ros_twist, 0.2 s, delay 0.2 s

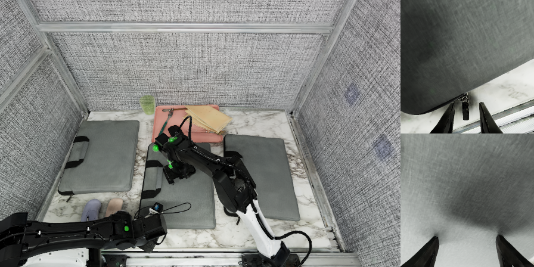R 314 27 51, 1 1 -100, 44 -90 -1, 68. L 92 128 25, 23 -10 -97, -43 -90 -1, 28. Camera -116 -54 887, 63 0 -78, 0 -100 0

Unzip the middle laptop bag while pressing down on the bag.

right_twist: {linear: {x: 0.002, y: 0.002, z: 0.000}, angular: {x: 0.02, y: -0.02, z: 0.00}}
right_gripper: {position: 0.067}
left_twist: {linear: {x: -0.002, y: 0.002, z: 0.000}, angular: {x: 0.00, y: 0.00, z: 0.00}}
left_gripper: {position: 0.000}
